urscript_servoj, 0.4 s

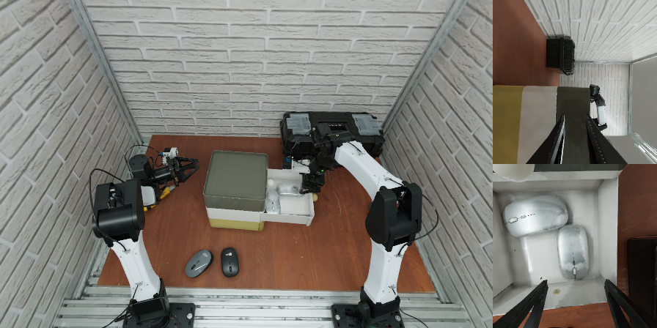R joints 16 115 104 -68 -15 -67, 403 -148 150, 10 30 -95, 99 -12 7, 76. L joints 14 116 57 57 78 -89, 447 243 185, 42 -91 -1, 3 1 100, 30. Camera -122 59 880, 64 0 -77, 1 -100 1
servoj([0.2807, 2.0081, 1.8222, -1.1945, -0.2591, -1.1662]) # right
rq_move(42) # right
servoj([0.2382, 2.0272, 0.9951, 0.9954, 1.3687, -1.5616]) # left
rq_move(171) # left

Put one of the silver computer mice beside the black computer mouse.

servoj([0.2852, 2.0175, 1.8431, -1.2213, -0.2551, -1.1677]) # right
rq_move(172) # left
